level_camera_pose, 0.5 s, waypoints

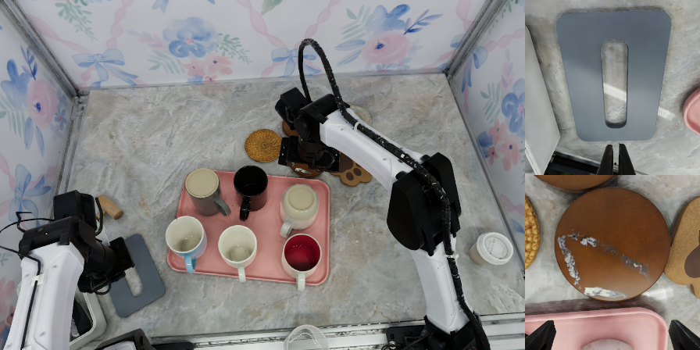R 110 770 427, 5 99 13, 98 -2 -17, 93. L -305 746 155, 0 100 1, 87 0 49, 3. Camera 834, 0 89 46, 100 0 0
R528693357505599513598498483093 L424686289500600501587500549003

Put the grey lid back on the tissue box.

L425689288501600499586500551003
